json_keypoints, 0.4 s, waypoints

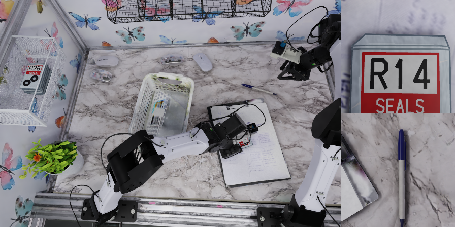R 481 -309 153, 17 45 -88, 93 -37 -1, 36. L 253 -142 23, 17 -46 -87, -93 -36 0, 57. Camera 0 -5 854, 41 12 -90, 5 -99 -11
{"right": {"points": [460.3, -362.9, 257.9, 454.5, -298.6, 152.9, 506.8, -319.3, 152.4]}, "left": {"points": [232.3, -86.8, 127.3, 217.2, -155.8, 22.9, 289.3, -128.0, 22.7]}}

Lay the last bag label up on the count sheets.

{"right": {"points": [459.4, -362.4, 260.1, 454.2, -298.2, 155.0, 506.5, -318.9, 154.8]}, "left": {"points": [233.4, -85.4, 126.5, 223.9, -152.1, 21.9, 285.1, -127.7, 21.5]}}
